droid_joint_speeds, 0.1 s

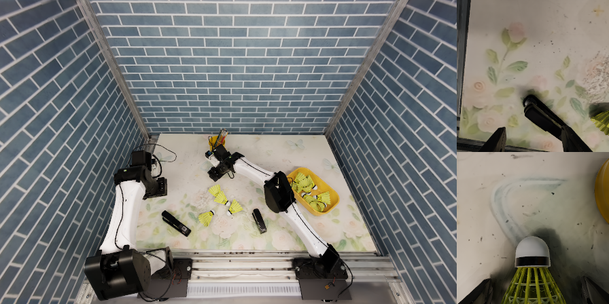R joints 42 154 137 -43 -3 -5, 462 124 14, 33 38 -87, 75 -67 0, 79. L joints 10 70 67 -69 0 0, 247 348 189, 30 5 -95, 17 -99 0, 52. Camera -122 62 883, 64 0 -77, 0 -100 0

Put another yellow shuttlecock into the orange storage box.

[0.00, 0.00, 0.01, 0.00, 0.00, 0.00, 0.12, 0.00, 0.00, 0.00, 0.00, 0.00, 0.00, 0.43]
